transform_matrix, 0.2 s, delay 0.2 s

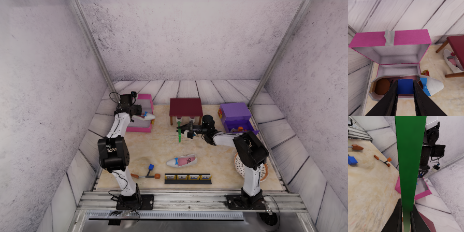R 366 58 190, 9 99 -7, 61 0 80, 13. L 530 339 212, 77 -5 -64, -8 -100 -1, 24. Camera -139 71 902, 65 2 -76, 0 -100 -2
right matrix: -0.791 0.605 0.089 0.366 0.114 0.004 0.993 0.058 0.601 0.796 -0.072 0.190; gripper: 0.013
left matrix: 0.637 -0.078 0.767 0.530 -0.057 -0.997 -0.054 0.339 0.769 -0.010 -0.639 0.212; gripper: 0.024

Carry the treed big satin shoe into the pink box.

right matrix: -0.799 0.591 0.107 0.375 0.123 -0.014 0.992 0.058 0.588 0.806 -0.061 0.192; gripper: 0.000
left matrix: 0.599 -0.071 0.798 0.565 -0.043 -0.997 -0.057 0.381 0.800 0.000 -0.601 0.198; gripper: 0.000
